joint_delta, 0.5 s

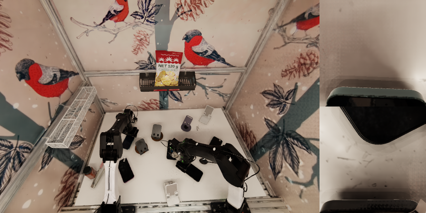R joints 43 111 71 -56 3 -7, 233 -103 17, -7 -13 -99, 77 -64 3, 72. L joints -2 139 115 -62 1 17, 481 281 18, 6 -1 -100, -34 -94 -1, 71. Camera -59 63 893, 69 -1 -72, -3 -100 -1

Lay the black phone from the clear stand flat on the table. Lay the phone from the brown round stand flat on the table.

R499499496497486497486 L500500500500500500486
